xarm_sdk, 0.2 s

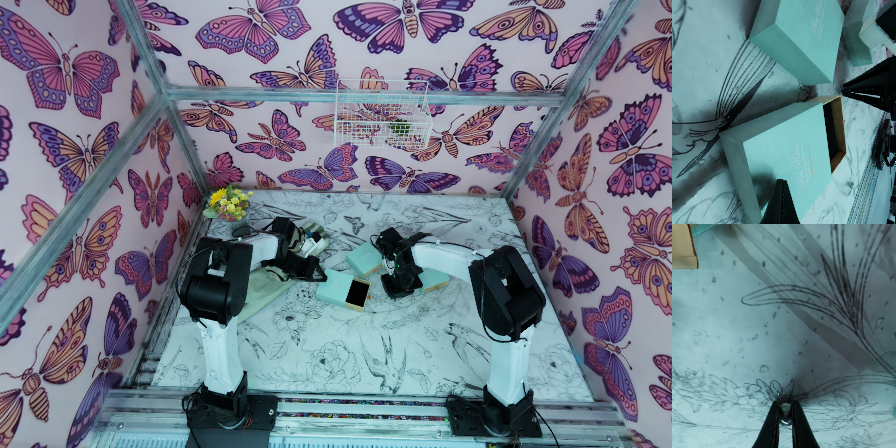R 309 -112 15, -1 -1 -100, 30 -95 0, 12. L 343 108 48, -3 -76 -65, -38 -60 71, 0. Camera -120 68 861, 64 1 -77, 2 -100 1
right.set_servo_cartesian([309.1, -111.6, 15.1, 179.8, 0.7, 17.4])
right.set_gripper_position(105)
left.set_servo_cartesian([342.6, 108.2, 48.1, 132.9, -15.7, -16.4])
left.set_gripper_position(0)

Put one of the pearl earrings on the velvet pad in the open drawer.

right.set_servo_cartesian([309.2, -111.6, 32.1, 179.9, 0.6, 17.4])
right.set_gripper_position(51)
left.set_servo_cartesian([340.7, 112.9, 42.3, 135.0, -14.1, -16.5])
